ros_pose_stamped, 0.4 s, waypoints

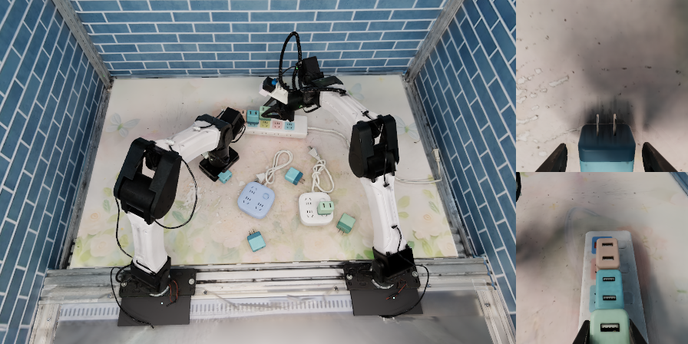R 511 -8 94, 11 82 -57, 99 -12 1, 26. L 329 144 29, 6 6 -100, 74 -68 1, 59. Camera -131 50 901, 46 -3 -89, -3 -100 1
right_pose: {position: {x: 0.5111, y: -0.0082, z: 0.0942}, orientation: {x: -0.662, y: -0.588, z: -0.351, w: 0.305}}
right_gripper: {position: 0.0260}
left_pose: {position: {x: 0.3291, y: 0.1435, z: 0.0287}, orientation: {x: -0.915, y: -0.401, z: -0.042, w: 0.015}}
left_gripper: {position: 0.0593}

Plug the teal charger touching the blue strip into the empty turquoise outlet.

right_pose: {position: {x: 0.5125, y: -0.0093, z: 0.0921}, orientation: {x: -0.665, y: -0.587, z: -0.349, w: 0.301}}
right_gripper: {position: 0.0000}
left_pose: {position: {x: 0.3341, y: 0.1461, z: 0.0217}, orientation: {x: -0.913, y: -0.405, z: -0.040, w: 0.015}}
left_gripper: {position: 0.0597}
